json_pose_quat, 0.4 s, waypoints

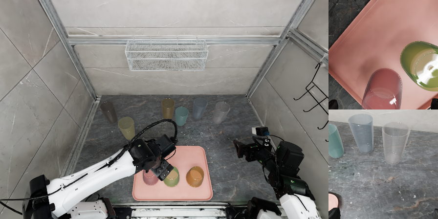R 271 -306 195, 88 19 -44, 21 -98 0, 92. L 190 91 156, 29 -13 -95, -70 -70 -12, 92. Camera -46 64 800, 64 0 -77, 0 -100 0
{"right": {"position": [0.271, -0.306, 0.195], "rotation": [0.057, -0.843, -0.087, -0.528], "gripper": 0.092}, "left": {"position": [0.190, 0.091, 0.156], "rotation": [0.002, 0.909, -0.385, 0.161], "gripper": 0.092}}

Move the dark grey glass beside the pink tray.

{"left": {"position": [0.264, 0.238, 0.164], "rotation": [0.009, 0.906, -0.263, 0.331]}}
